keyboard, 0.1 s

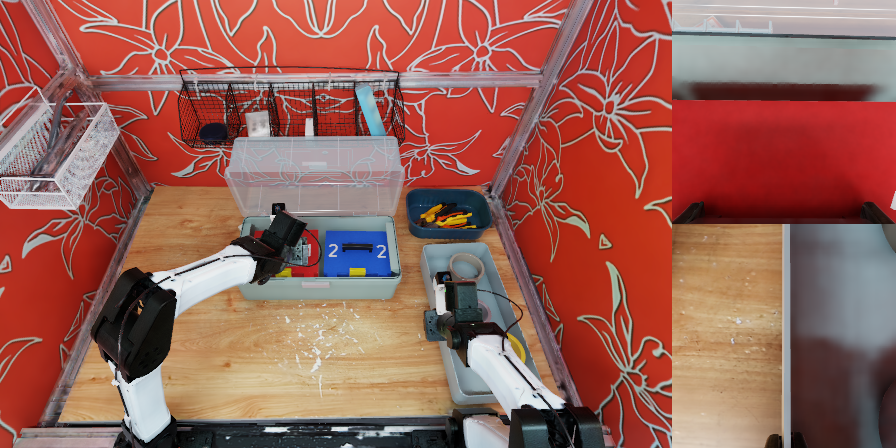R 240 833 400, -1 83 56, 100 -2 5, 2. L -140 764 565, -3 72 69, 100 0 3, 80. Camera 877, -1 76 64, 100 1 0

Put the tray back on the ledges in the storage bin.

R> r1 w1 x2 L> s1 x11
